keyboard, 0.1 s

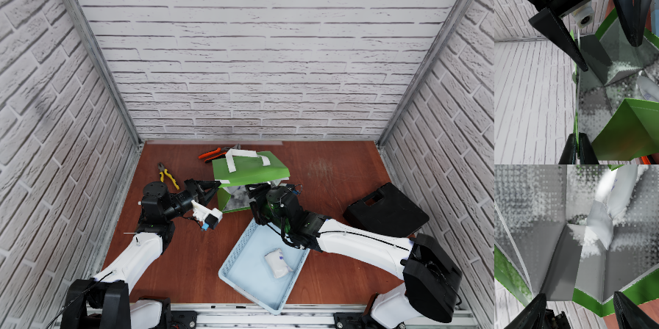R 16 687 427, -56 42 71, 20 90 -38, 62. L -90 642 439, 81 6 58, -7 100 -1, 2. Camera 886, 0 78 63, 100 -1 0

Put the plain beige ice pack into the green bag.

R> d5 r10 s12 q1 l1 L> x2
